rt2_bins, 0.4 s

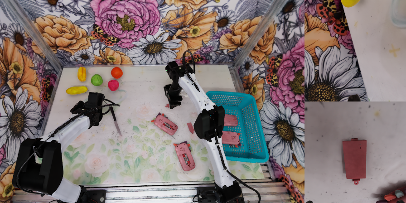R 458 -109 56, -6 17 -98, -98 -21 3, 80. L 390 371 110, 42 76 -50, -27 -42 -86, 0. Camera 31 6 843, 48 -2 -88, -3 -100 1

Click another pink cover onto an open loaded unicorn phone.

0 127 128 127 127 128 129 46 128 128 128 128 128 128 255
